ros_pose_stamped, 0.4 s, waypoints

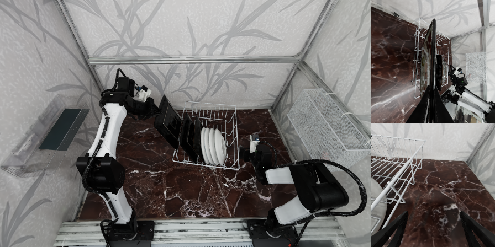R 378 -290 80, 89 -7 -45, -4 -100 9, 94. L 426 180 317, 38 -67 -64, -8 -71 70, 6. Camera -114 66 876, 64 -1 -77, -1 -100 0
right_pose: {position: {x: 0.3784, y: -0.2903, z: 0.0797}, orientation: {x: 0.851, y: 0.007, z: 0.523, w: 0.046}}
right_gripper: {position: 0.0942}
left_pose: {position: {x: 0.4261, y: 0.1798, z: 0.3169}, orientation: {x: 0.904, y: 0.036, z: 0.195, w: 0.379}}
left_gripper: {position: 0.0063}

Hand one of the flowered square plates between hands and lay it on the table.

left_pose: {position: {x: 0.3930, y: 0.1909, z: 0.3586}, orientation: {x: 0.934, y: -0.075, z: 0.265, w: 0.229}}
left_gripper: {position: 0.0000}
